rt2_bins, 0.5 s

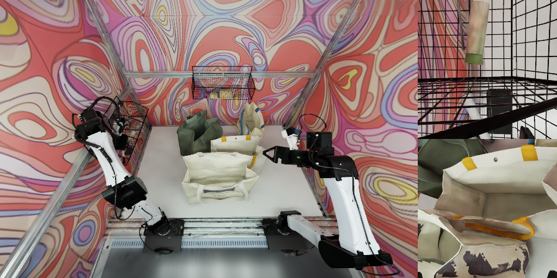R 234 -209 349, 57 54 -62, 24 -83 -50, 92. L 309 495 319, 39 13 -91, -2 -99 -15, 37. Camera -124 67 893, 63 1 -77, 0 -100 -1

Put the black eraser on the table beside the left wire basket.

0 128 128 128 128 128 128 0 129 129 127 128 130 126 156
